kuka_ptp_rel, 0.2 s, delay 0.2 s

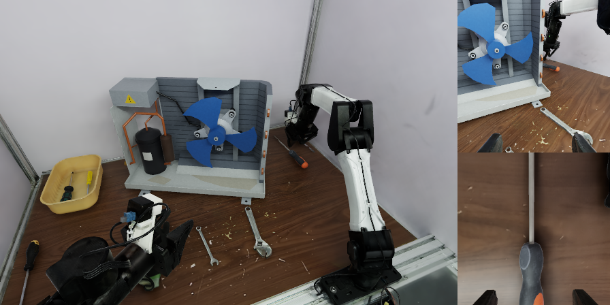R joints -15 140 131 -66 -3 -15, 519 -435 76, 22 0 -97, 1 -100 0, 56. L joints -57 16 15 -1 -8 0, 155 106 242, 64 -77 -6, -77 -64 0, 56. Camera -191 114 657, 76 -27 -59, -34 -94 0

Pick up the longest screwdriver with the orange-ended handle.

R: PTP_REL {A1 0.05, A2 -0.11, A3 -0.05, A4 -0.02, A5 0.02, A6 0.05}
L: PTP_REL {A1 -1.33, A2 0.70, A3 0.49, A4 0.11, A5 -0.23, A6 -0.16}
L: GRIP(55.8)
